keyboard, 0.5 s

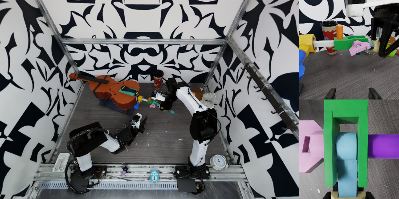R 96 744 513, -36 93 10, 33 3 94, 34. L -30 743 432, 49 -2 87, 87 1 -49, 35. Camera 897, 1 79 61, 100 -1 0

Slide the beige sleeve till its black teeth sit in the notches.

R> a3 f9 w1 i3 j8 x3
